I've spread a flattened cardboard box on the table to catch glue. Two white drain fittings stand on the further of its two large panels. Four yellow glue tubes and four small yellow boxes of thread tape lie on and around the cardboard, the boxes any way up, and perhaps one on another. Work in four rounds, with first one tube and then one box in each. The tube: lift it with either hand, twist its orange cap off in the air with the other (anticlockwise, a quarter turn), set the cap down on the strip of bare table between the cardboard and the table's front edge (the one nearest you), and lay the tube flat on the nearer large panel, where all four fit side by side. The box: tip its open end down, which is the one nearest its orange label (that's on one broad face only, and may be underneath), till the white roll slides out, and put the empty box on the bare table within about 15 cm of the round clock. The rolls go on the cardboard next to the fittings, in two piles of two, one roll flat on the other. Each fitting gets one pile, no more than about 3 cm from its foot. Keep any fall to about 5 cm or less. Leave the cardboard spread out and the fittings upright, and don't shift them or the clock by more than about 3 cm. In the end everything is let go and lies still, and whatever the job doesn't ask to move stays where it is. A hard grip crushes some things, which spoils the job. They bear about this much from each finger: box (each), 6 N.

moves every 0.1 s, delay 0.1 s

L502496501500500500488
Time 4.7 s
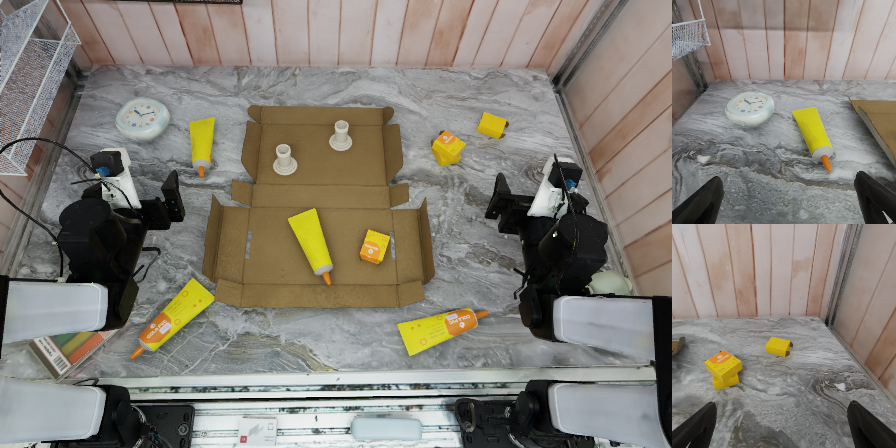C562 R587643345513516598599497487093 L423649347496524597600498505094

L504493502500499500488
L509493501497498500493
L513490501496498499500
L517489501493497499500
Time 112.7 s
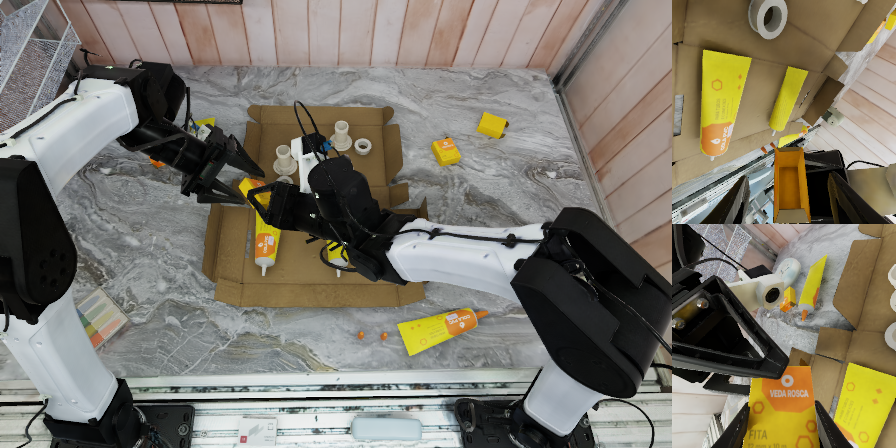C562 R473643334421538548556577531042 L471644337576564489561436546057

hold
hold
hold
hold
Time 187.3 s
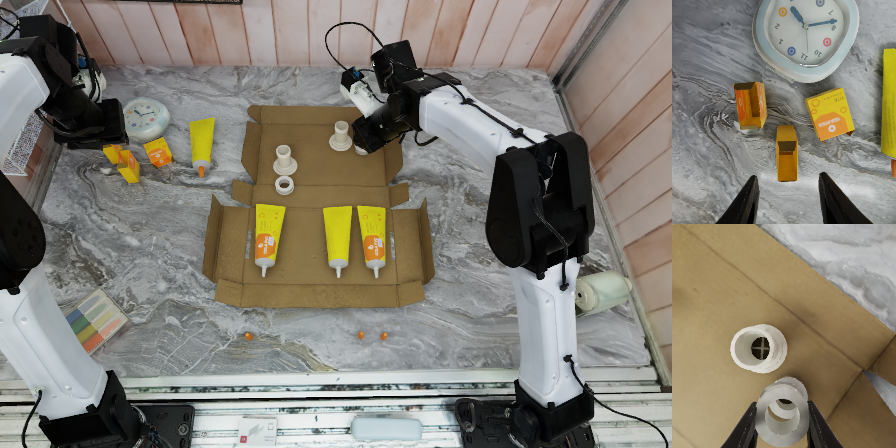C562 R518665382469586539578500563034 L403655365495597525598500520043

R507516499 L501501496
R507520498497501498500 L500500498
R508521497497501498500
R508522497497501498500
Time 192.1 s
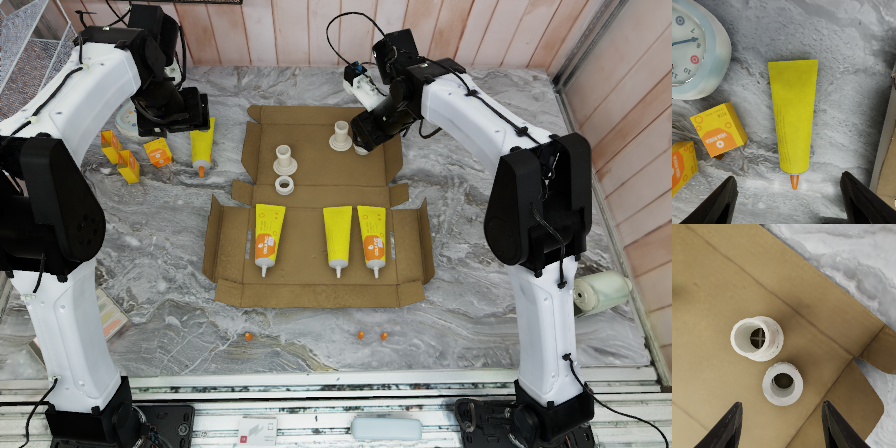C562 R520661381472589535579500562057 L434655374498596528599498516074

R497481505505499503500 L505527506497499501500
R497481505505500503500 L505528506497499501500
R497483504504499503500 L504525505497499501500
R497489503503499502500 L503523504497500501500
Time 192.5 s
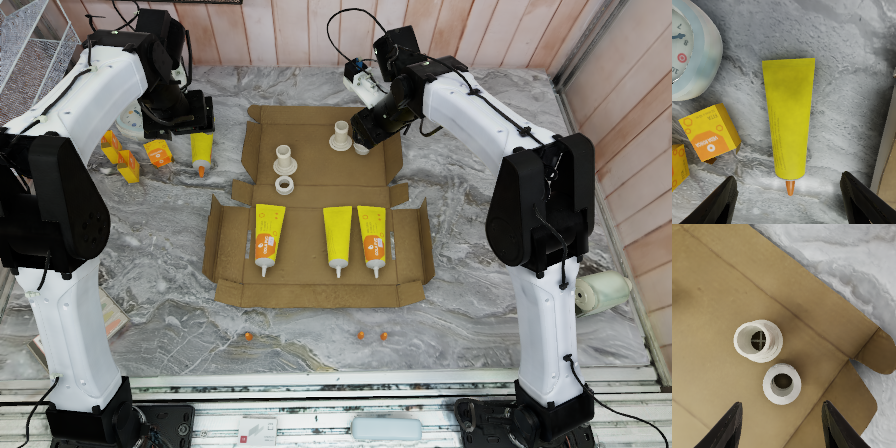C562 R520658382471588538579499562057 L435658375498596528599498516074

R498496502 L502522502496500501500
R498502500 L501520502497500501500
R498503500 L501520502497500501500
R499503500 L501520502497500501500
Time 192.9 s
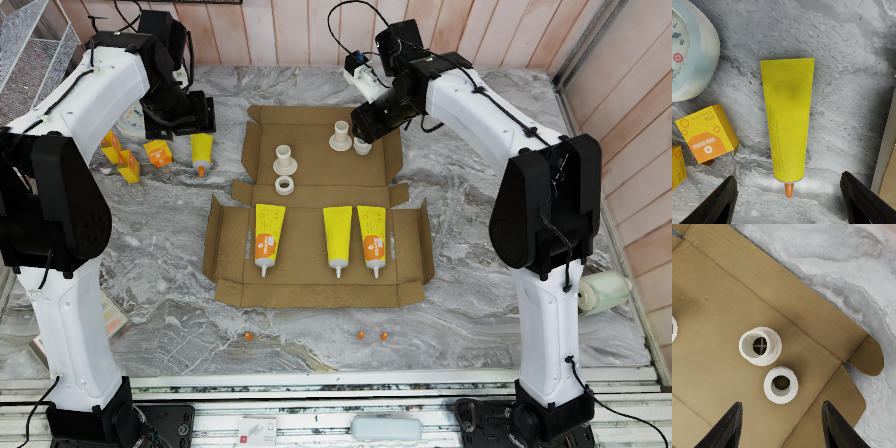C562 R519656383470587539578499562057 L435658375498596527599498516074

R499503500 L501520502497500501500
R499503500 L501520502497500501500
R499503500 L501518501497500501500
R500502500 L501512501
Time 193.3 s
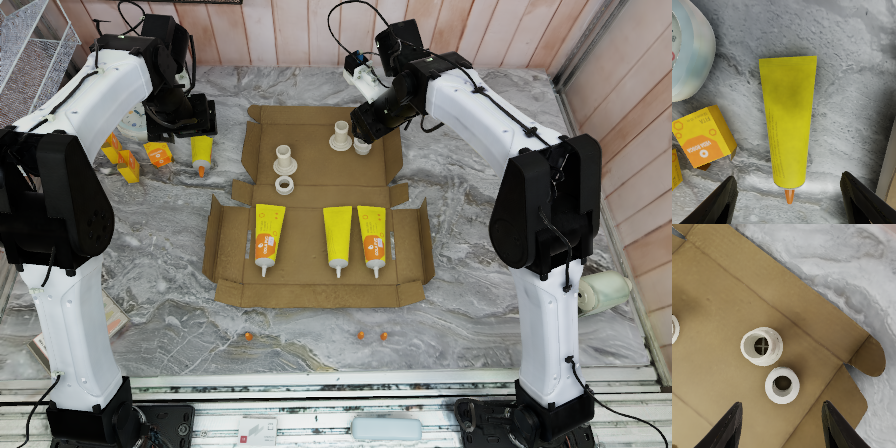C562 R519656382469587539578500562057 L435661375497597526599498516074

R500503501 L501504501
R500503501
R500502500
R500502501
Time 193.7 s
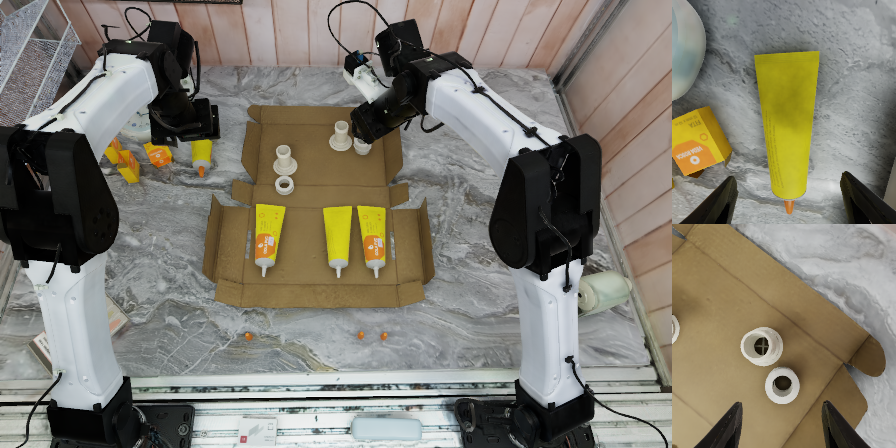C562 R519656383469587539578499562057 L436663375497597525599499516074

R500502500
R500502501
R500502500
R500502500
R500503500
R500503500
R500503500 L500503500
R500503500 L501506501
R501503499 L501512501500499500500
R500502499 L501518501
L501522500
L500526497
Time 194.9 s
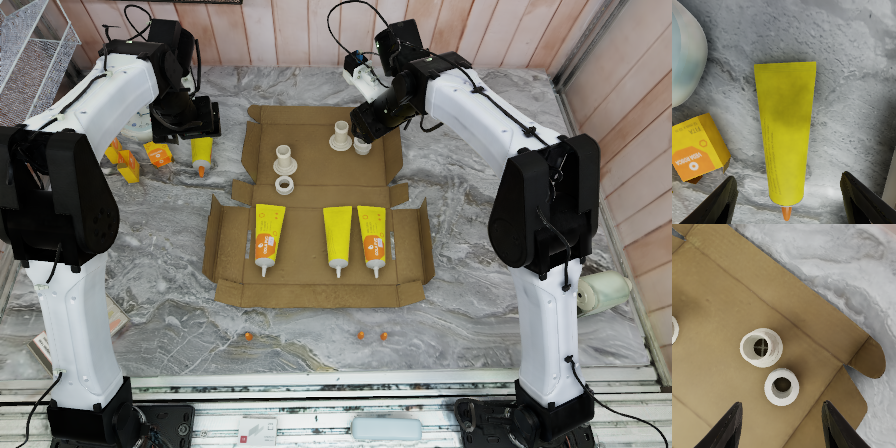C562 R519656383469587539578500562057 L436664377497596528599498517074

L499526495497500501500
L499523495
L499521495
L500520496
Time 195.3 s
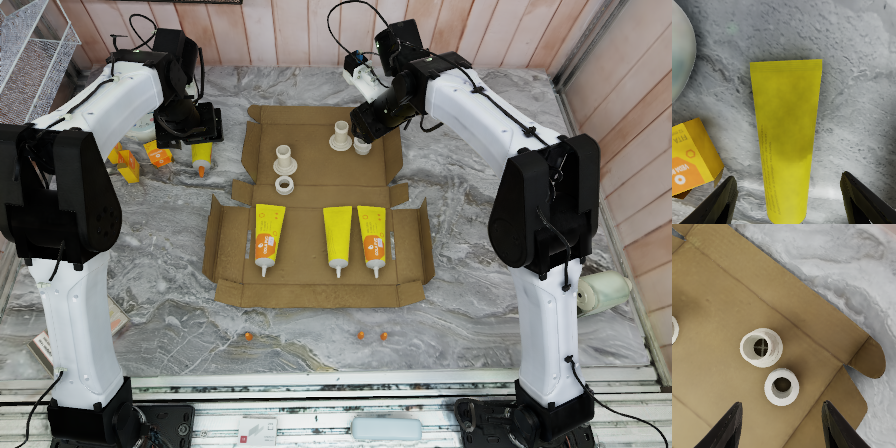C562 R519656383469587539578500562057 L436668377496596527599499517074

L500520495
L500521495497500500500
L499520494497500500500
L499520494497500500500
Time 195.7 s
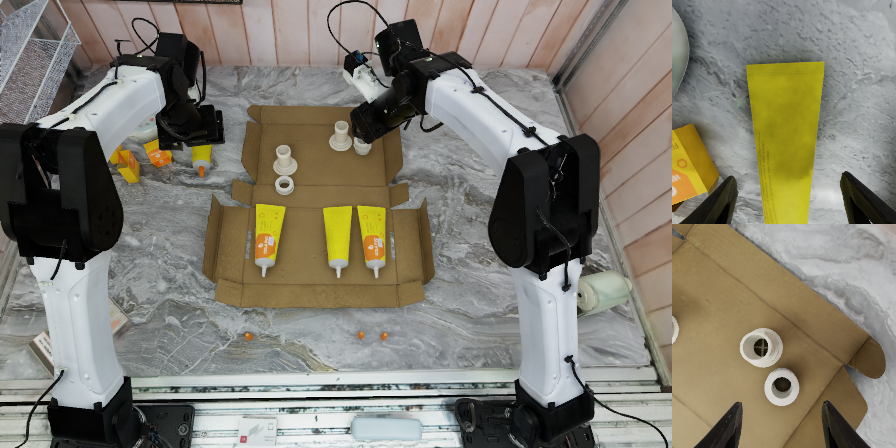C562 R519656383469587539578500562057 L436670378496596528599499517074

L499517493497500500487
L499515493497500500487
L499514493496500500492
L499513493496500500500
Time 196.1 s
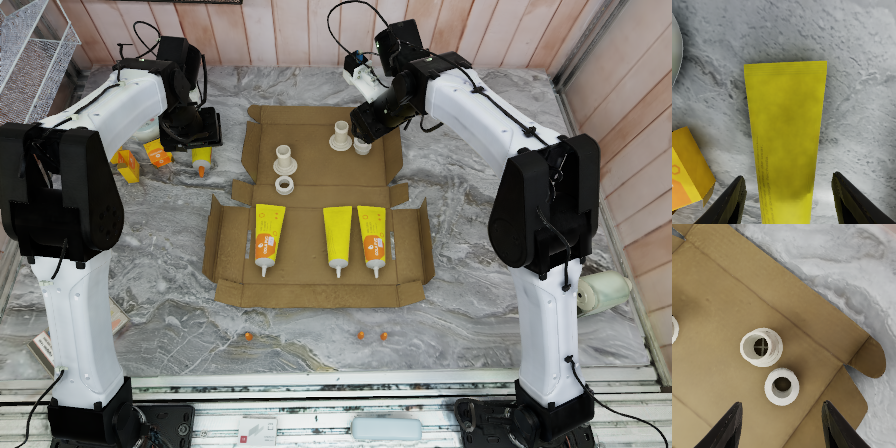C562 R519656383469587539578500562057 L436671378496596528599499517062

L499513493496500500500
L499511493497500500500
L500507495
L500503497
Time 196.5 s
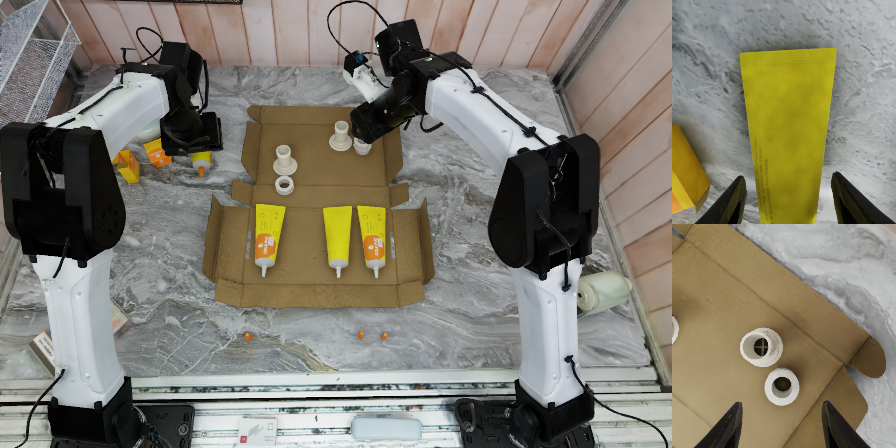C562 R519656383469587539578500562057 L436674377496597525599500517061

hold
hold
hold
L500499500500500500472
L500499500500500500472
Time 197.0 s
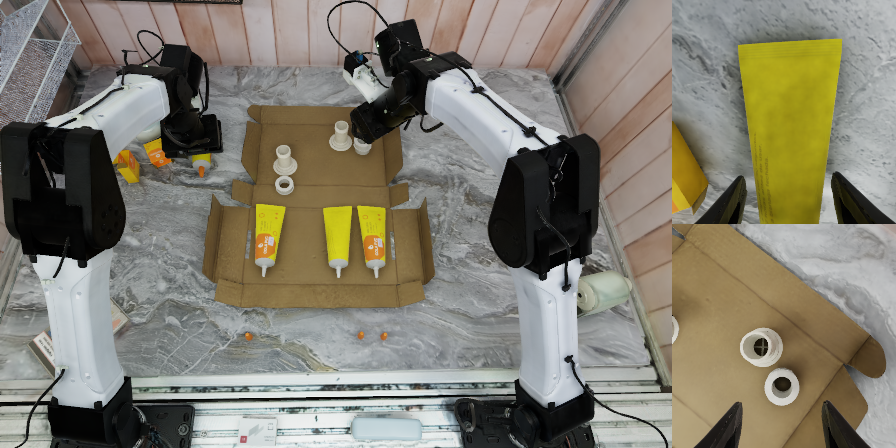C562 R519656383469587539578500562057 L436675376496597525599500517048

L500499500500500500485
L500499500500500500493
L500499500500500500493
L500499500500500500493
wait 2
L500489503502500500490
L500479505
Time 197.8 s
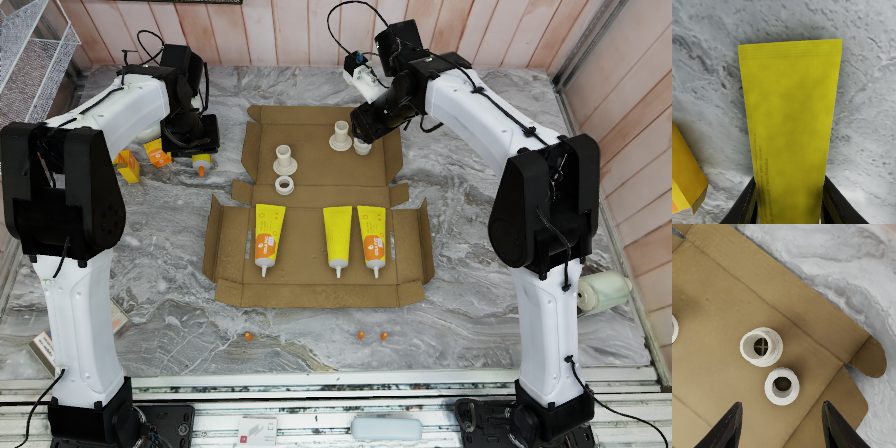C562 R519657383469587539578500562057 L436675376496597525599500517040

R500500498501501501500 L501468504503500500490
R499501496 L502458504504500499490
R498496490503503503500 L506454498503499498490
R496482489506505506500 L510450491503499498490
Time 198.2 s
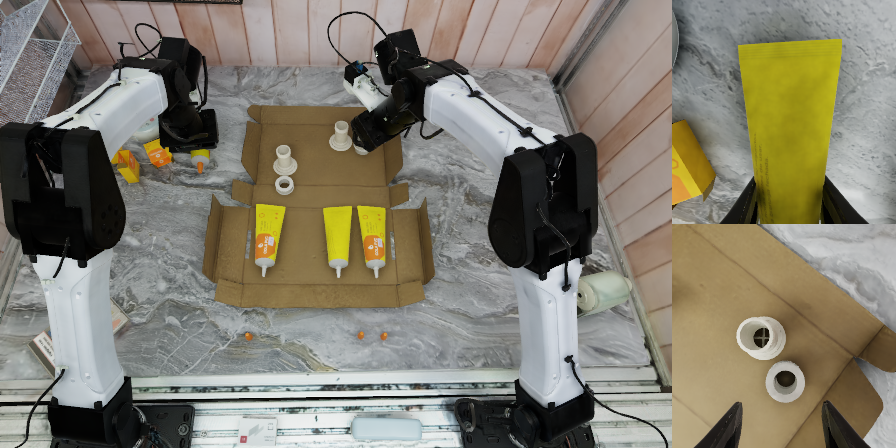C562 R521663379471589535578501562057 L436671376496597524599500517040

R492469483510507509500 L517450482501499497490
R487455482514508511500 L523452474500499496490
R483451480516510513500 L527455471499498494490
R483453480516511514500 L527461468497497494490
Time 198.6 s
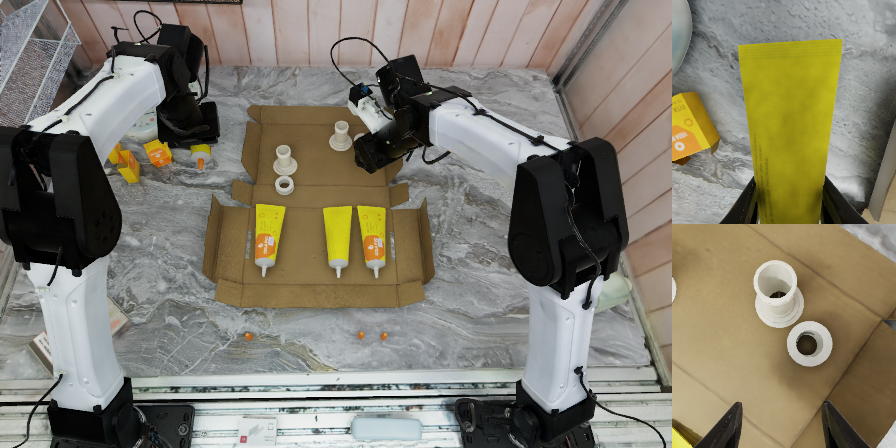C562 R520662368469588537582504557057 L441661371498597523598498518040

R485458479515512514500 L528466467496497493490
R487462477515513514500 L528469466495496493490
R487462477515513514500 L530470465495496493490
R486461477515513514500 L531469466496496492490
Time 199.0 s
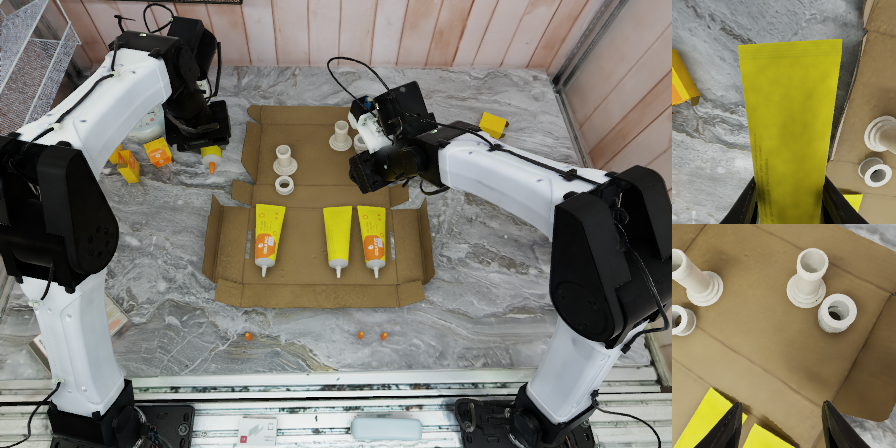C562 R517658355466582546586507551057 L450654363502598518598494521040

R486459478516514514500 L532471466496496492490
R488460478516514514500 L532472466496495491490
R489461477515515514500 L533474467495495491490
R490462477515515515500 L534476467495495491490
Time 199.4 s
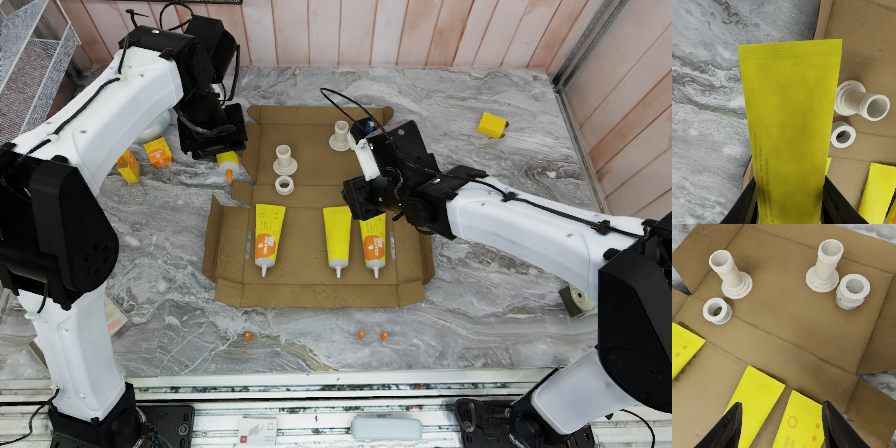C562 R514654344465576554589509545057 L458649355507599514597490523040

R491463477515516515500 L536479468495495491490
R492464475515516515500 L537480469495495491490
R492463475515516514500 L538483471496494490490
R493463475515516514500 L538485474496494490490
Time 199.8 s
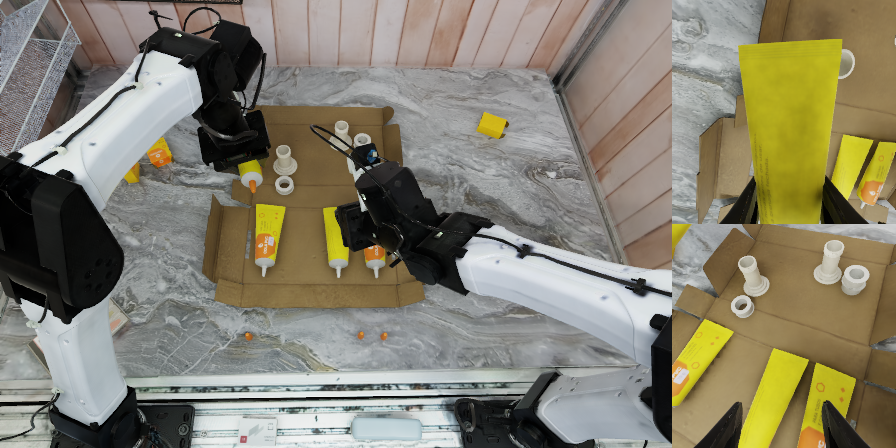C562 R511650331465569564592512537057 L470647347513599510595485527040

R495464475515517515500 L538487476496494489490
R497466475515518515500 L539488479497494489490
R499468474514518513500 L536493482497495490490
R500469473514519513500 L533496484497495491490
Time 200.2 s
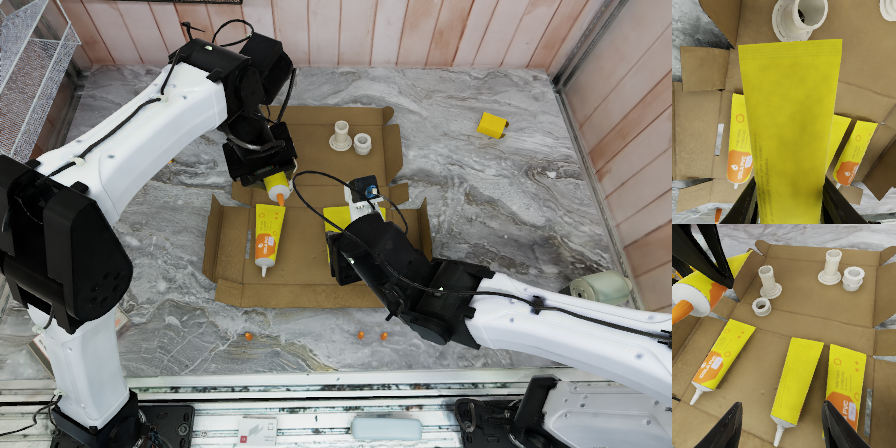C562 R507645317467559574594515531057 L483647340520598504592480533040

R501472478513518512500 L528498488497496492490
R503477481512518511500 L524501491497496493490
R503482496511517510500 L521502493498497494490
R501486507510515509500 L518504493498498495490
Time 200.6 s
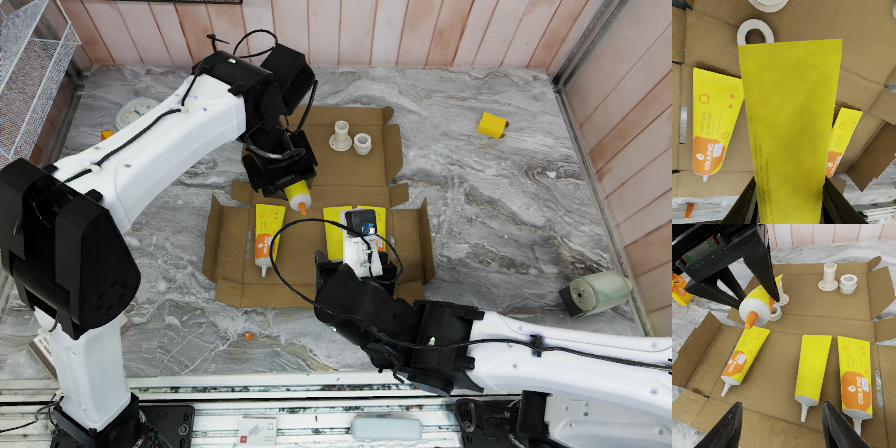C562 R504641308470549582595519523057 L490648337525597503590476536040

R499493520507512508500 L516504493497498496490
R494496526506508507500 L514503494497499496490
R492493527505506508500 L513504495497499496490
R490491526505504507500 L512505495498499497490
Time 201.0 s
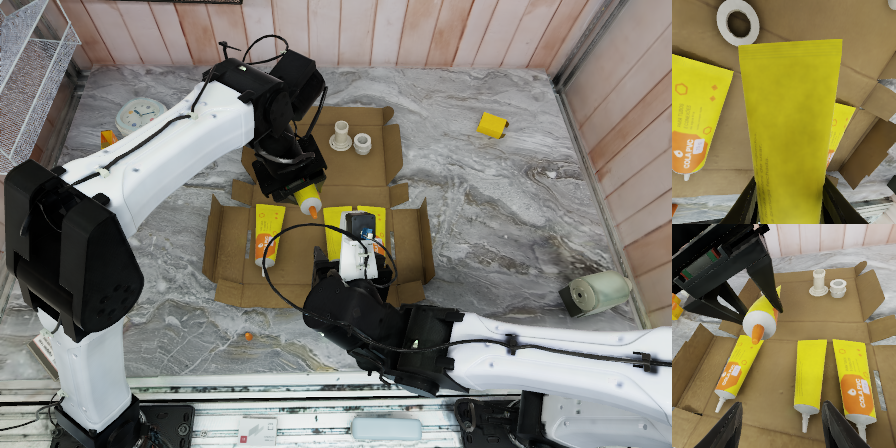C562 R505643313476546585597519517057 L493649336527596503589474538040

R487489521505501507500 L512506495498499497490
R486488518504500507500 L512506494497500497490
R486487515504499507500 L511506495497500497490
R486486514504499507500 L510506495497500497490
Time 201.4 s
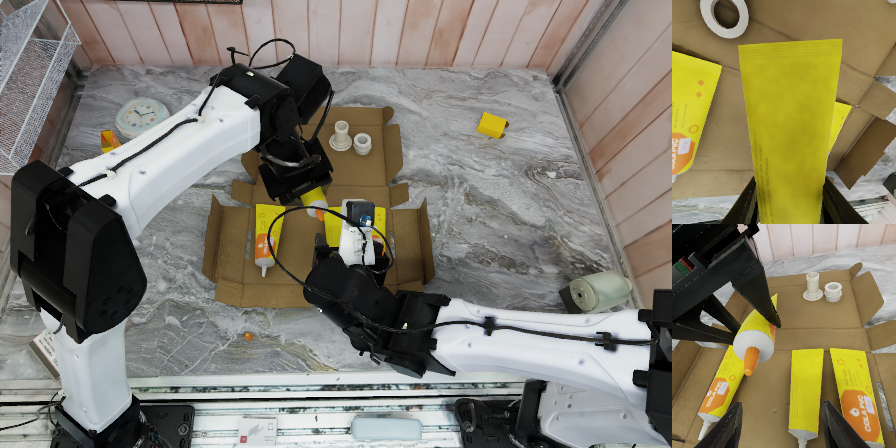C562 R504646319478545586597520514057 L496650335528596503588473539040

R486485513504500506500 L508504496498500498490
R487485513504500506500 L506503496
R487484513504500506500 L504503496
R487483513504500507500 L503503496
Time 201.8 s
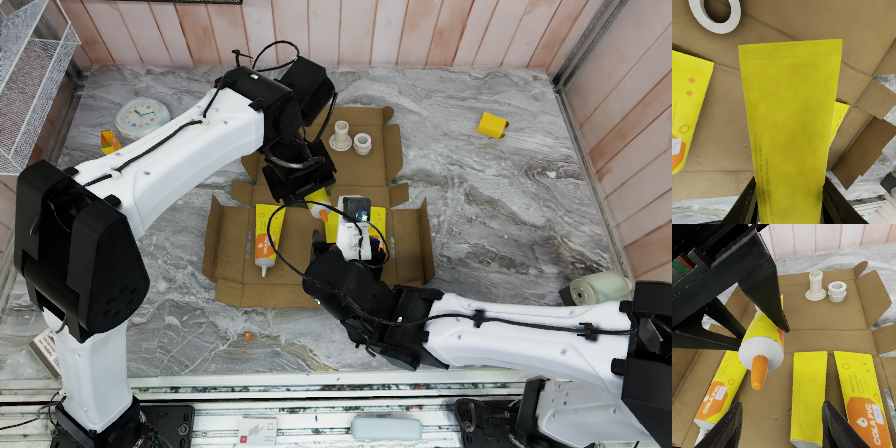C562 R503648321478546586597520515057 L497650335529596503588472539040

R487483513504500507500 L503503496
R487483512504500506500 L503503496
R489482510504500506500 L502502497
R491481508504501505500 L501501498
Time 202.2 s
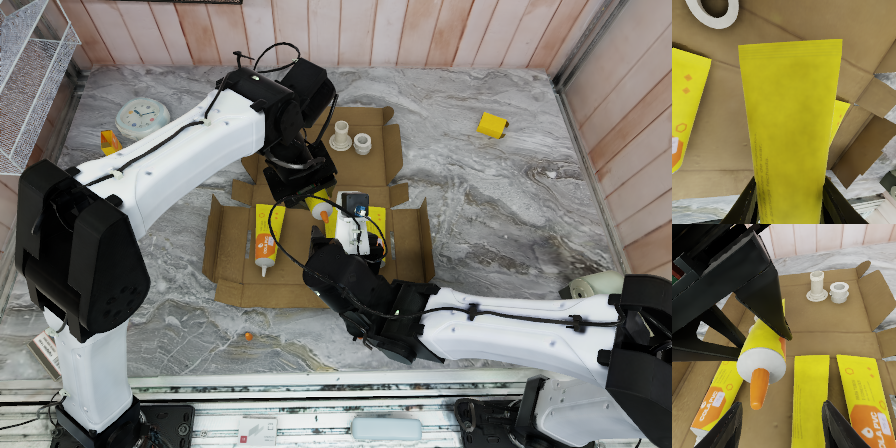C562 R503648323477546586597520515057 L498651334530595501588472539040

R491481506504501505500
R491481506504501505500
R492481506504501505500
R493482506504501505500
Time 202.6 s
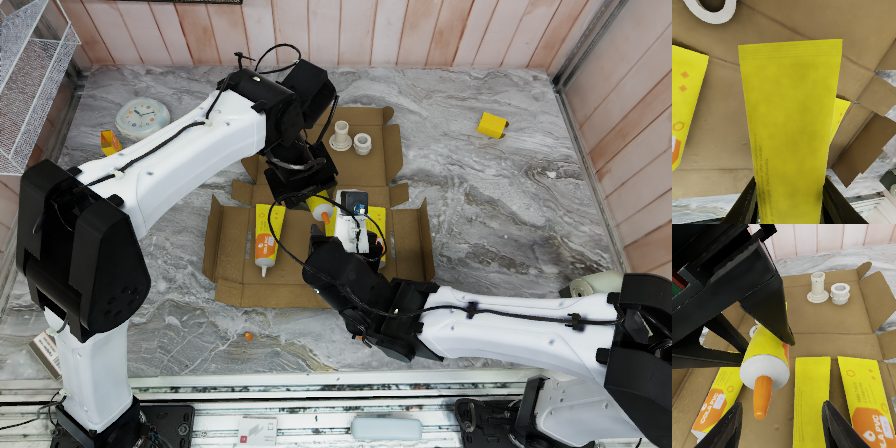C562 R503648323477545586597520515057 L498651334530595501588472539040

R493482506504501505500
R494484505504501505500
R496488504503501504500
R499493503502501502500
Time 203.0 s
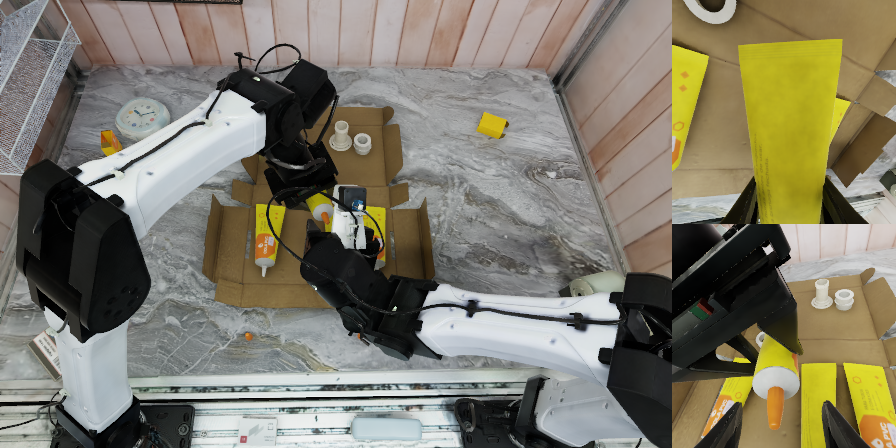C562 R501645324475543587596523516057 L498651334530595501588472539040

R500495502
R501497501
R501498501
hold
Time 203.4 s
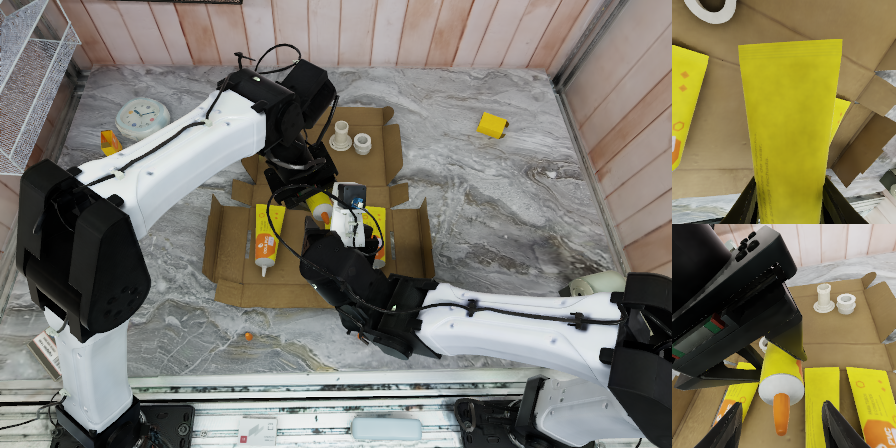C562 R500644325476542588596524516057 L498651334530595501588472539040

hold
hold
R500500500500500500460
R500500500500500500460
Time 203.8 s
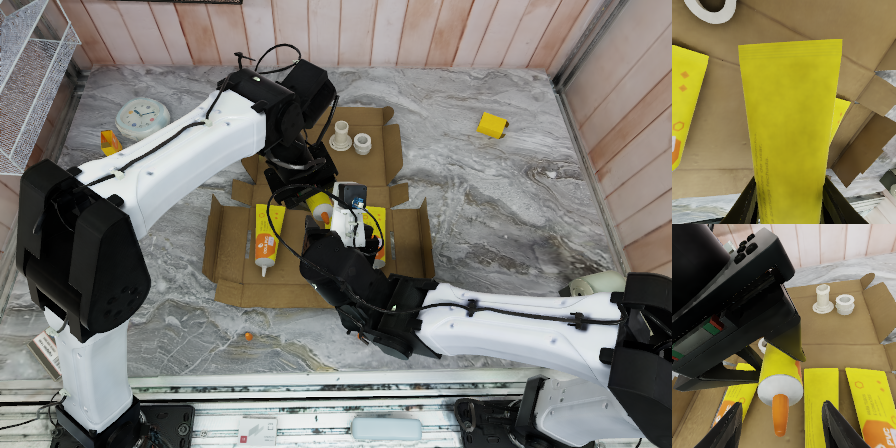C562 R501644325476541588596524515047 L498651334530595501588472539040

R500500500500500500462
R500500500500500500482
R501500500500500500490
R501500500500500500490
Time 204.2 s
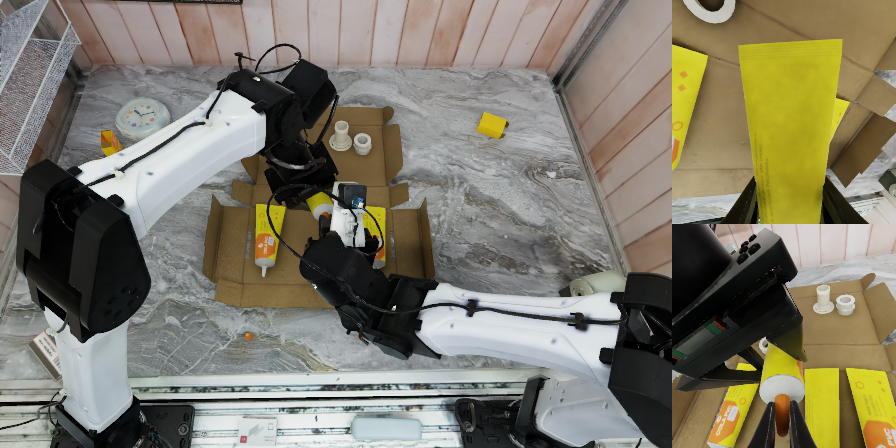C562 R500644325476541588596524516011 L498651334531595501587471540040

R501500500500500500490
R501500500506492482490
R501500500512484463490
R501500500517477448490
R500500499519473440490
R500500500520471436490
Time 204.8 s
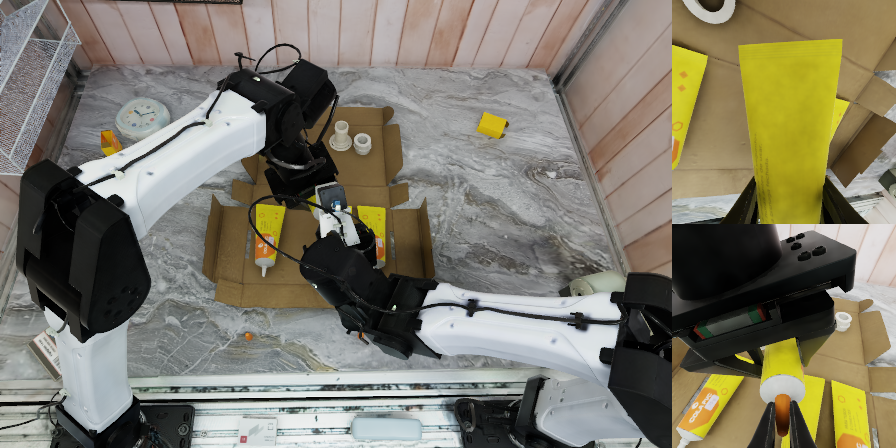C562 R501644325476541588593483533011 L498651334531595501587472540040

R501500500521471434490
R501500500521470434490
R500500500521470434490
R500500500521470434490
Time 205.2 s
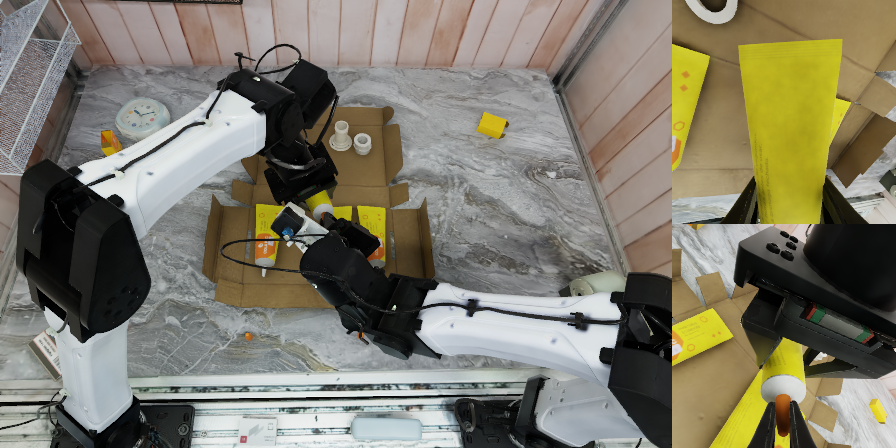C562 R501644325476541588551428547011 L498651334530595501587472540040

R500500499521470434490
R499501499515478452490
R500501499509486470490
R500502499504493485490 L502500498
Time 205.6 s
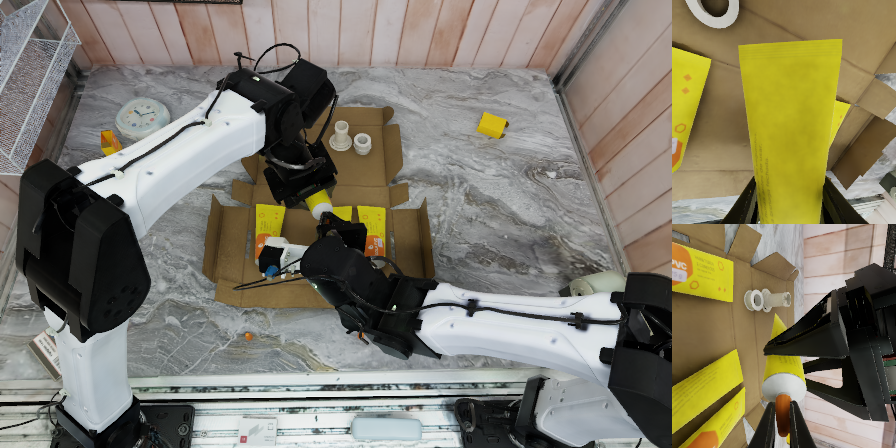C562 R501644325476540588500409541011 L498651335530595502587472540040

R500502499502496492490 L502500498
R499502498500498496490 L502500498
R499502499
R500502499
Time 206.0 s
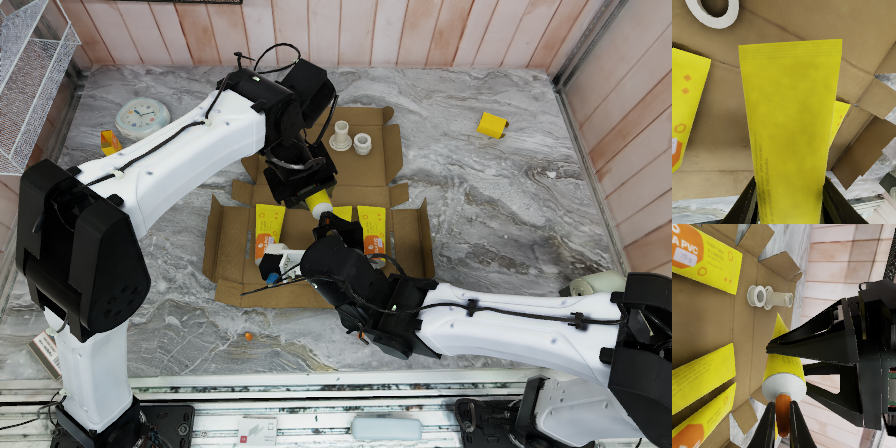C562 R501644325476540588490408539011 L498651335530595502587472540040

R500502499
R500502499
R500502499
R500502500
hold
R500502499
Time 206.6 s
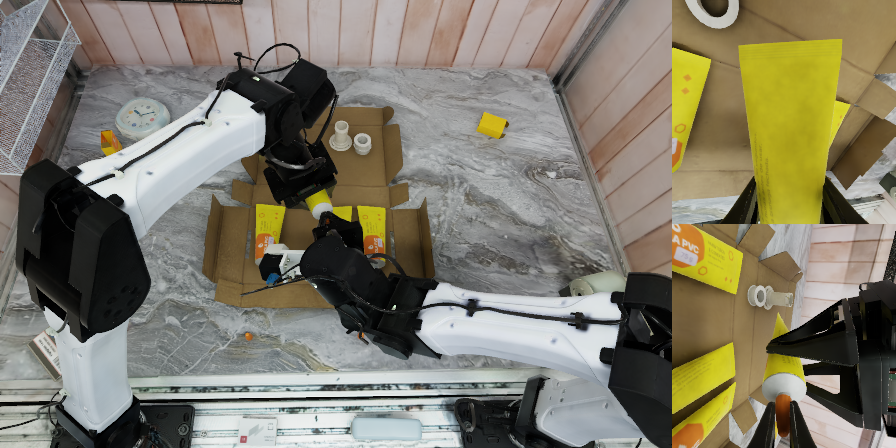C562 R501644325476540588489408539011 L498651335530595502587472540040

R502499496
R505496494
R508494489
R509493484
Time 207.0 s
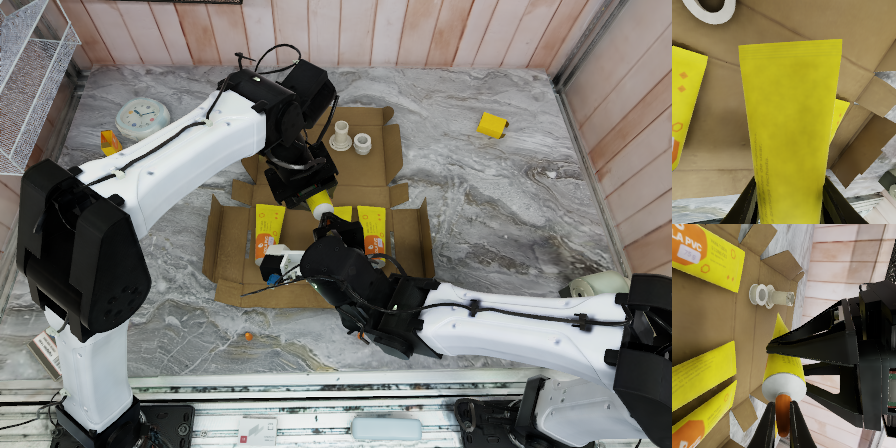C562 R502643324477542588488409540011 L499651334531595500587471539040

R509491479499501501490 L497500503
R509490477498501502490 L496500505
R508494477494501501490 L496500506
R507500478491501500490 L496500506
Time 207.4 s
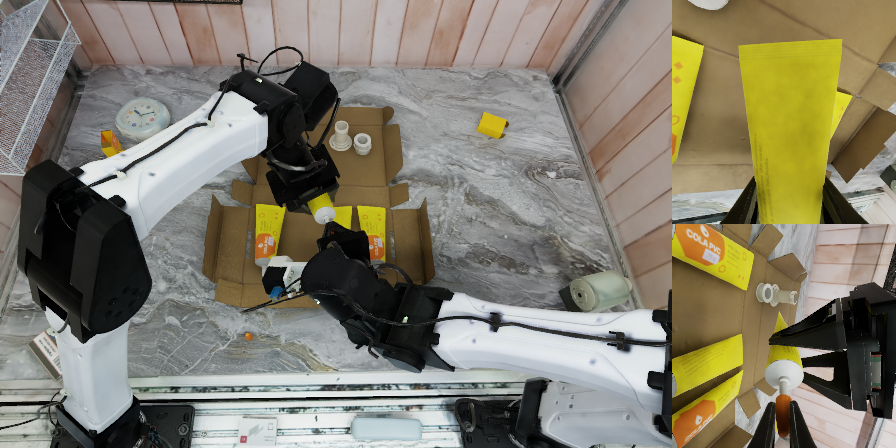C562 R503641319476544587487410542011 L499651333531595499588472539040

R507509479485502496490 L497500506
R507515478481501494490 L498500505
R507521475477501493490 L499499504
R508529472474500491490 L499499503
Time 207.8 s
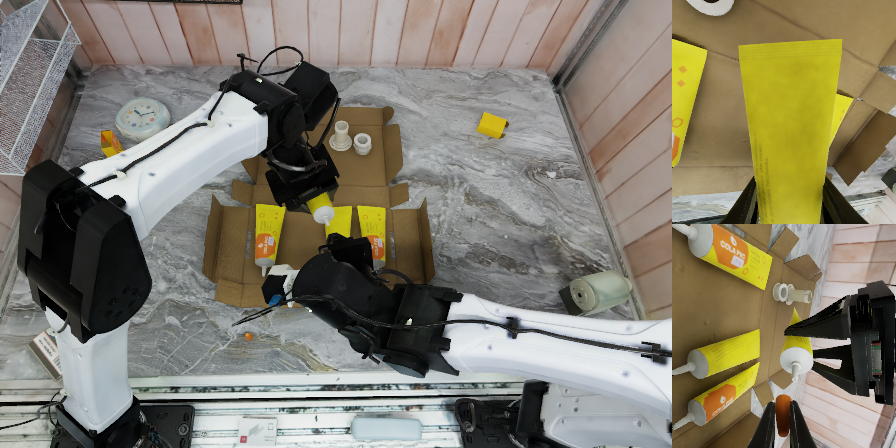C562 R504641313478555581486416553011 L498651333530595500588472539040

R509532469472499490490 L500499502
R510534467470499489490
R511533465469499488490
R511531465469500489490
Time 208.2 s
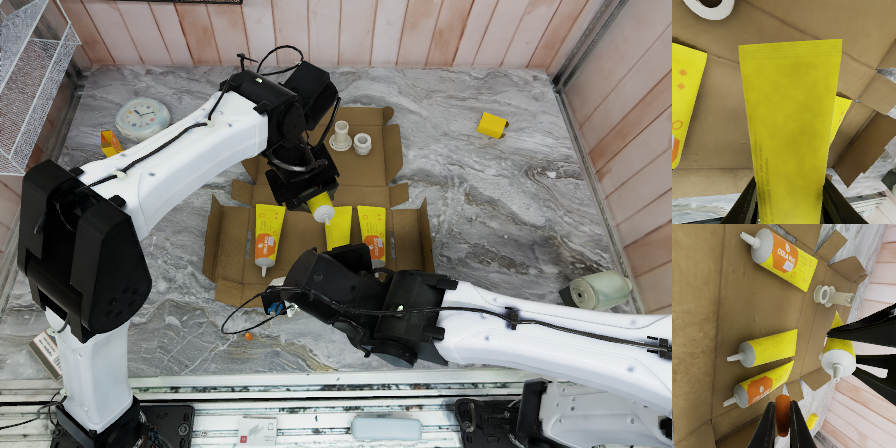C562 R505647305483576563480435573011 L498651334530595501588472539040

R512530465469500489490
R513530464469500488490
R514529464469500488490
R513528464469500489490
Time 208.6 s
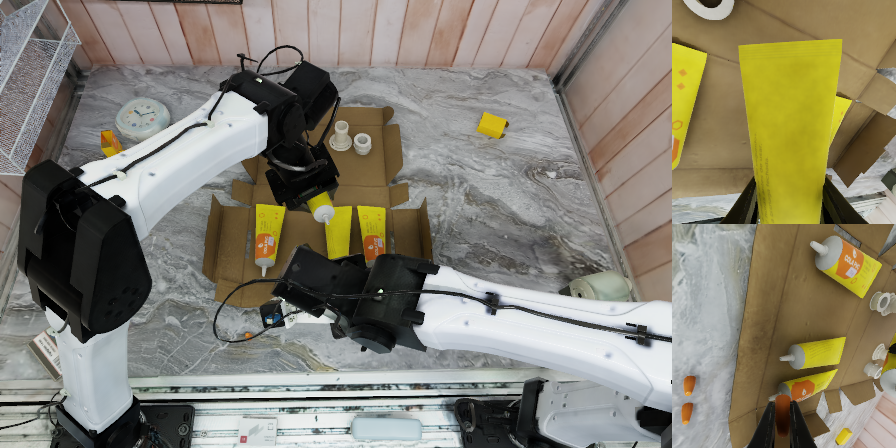C562 R506652298488590543476455586011 L498651334530595501588472539040

R514527463469499489490
R513526463469499489490
R511528467473499491490
R511531471477499492490
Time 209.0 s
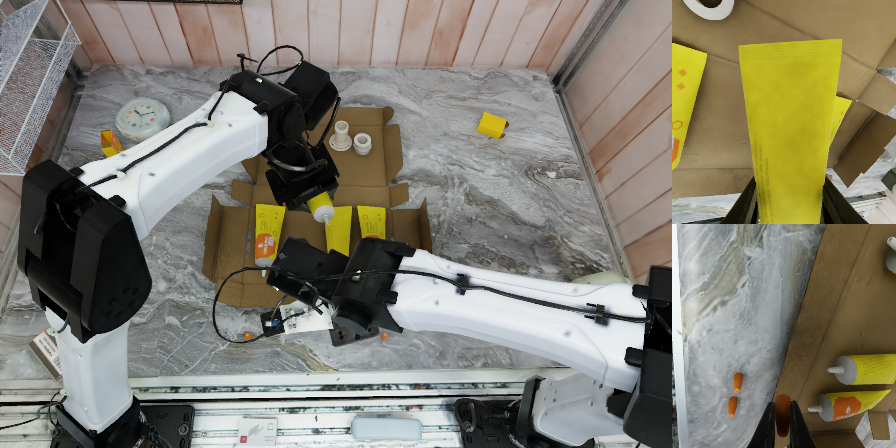C562 R507659290496599516474483595011 L498651334530595501588472539040

R510530476483499493490
R510529481487499494490
R510527484490499495490
R510526487492499496490
